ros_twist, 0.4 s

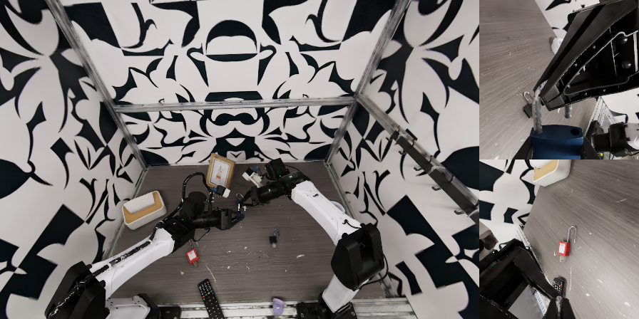R 321 -26 244, -2 83 -55, 43 -49 -76, 5. L 278 -8 223, 26 -89 -38, -53 -46 71, 37. Camera -62 -17 877, 70 0 -72, -2 -100 -2

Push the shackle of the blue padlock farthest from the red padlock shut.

right_twist: {linear: {x: -0.011, y: 0.004, z: -0.022}, angular: {x: -0.28, y: 0.60, z: -0.09}}
right_gripper: {position: 0.000}
left_twist: {linear: {x: -0.015, y: -0.003, z: 0.000}, angular: {x: 0.29, y: 0.57, z: 0.11}}
left_gripper: {position: 0.000}
